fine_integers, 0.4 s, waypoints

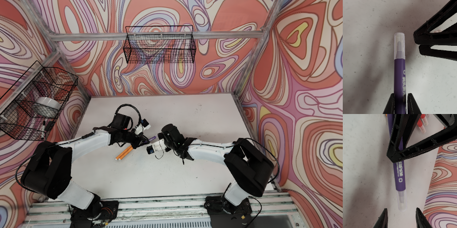R 317 5 99, 61 49 -62, 57 28 78, 35. L 306 82 80, 17 -68 -71, -83 -49 27, 14. Camera -86 -45 792, 63 -2 -78, -4 -100 -1
31682,457,9865,12684,22372,11576,3546,30603,8180,8023,22066,-11011,6665,1369

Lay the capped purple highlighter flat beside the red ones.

29685,-4109,8304,15985,23455,8302,3570,34896,13452,5907,25399,-7138,8649,0
